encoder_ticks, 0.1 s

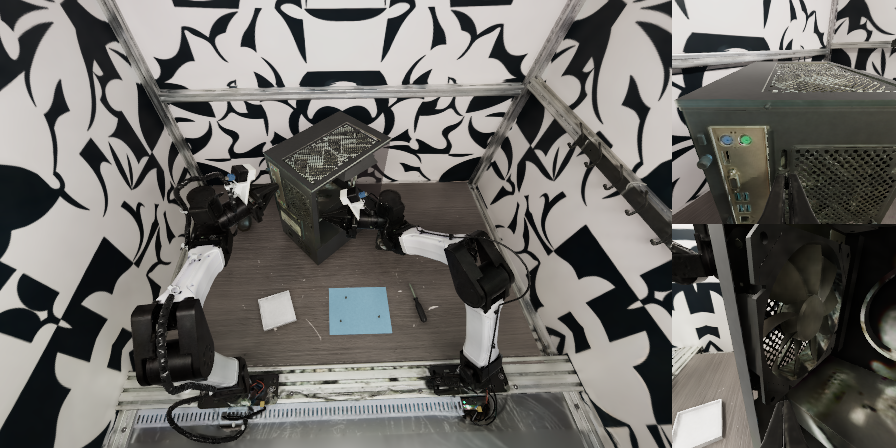R joints 28 116 73 42 -55 -1, 400 64 242, 12 99 -1, 99 -12 0, 0. L joints 6 86 59 30 53 0, 430 204 336, 66 -75 0, -75 -66 0, 5. Camera -105 68 887, 60 -4 -80, -5 -100 1
2369,3372,2881,2522,1424,2035,0,2113,3028,2714,2387,2654,2044,5

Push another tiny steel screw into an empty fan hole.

2369,3372,2881,2522,1424,2035,0,2104,3039,2741,2376,2645,2038,0
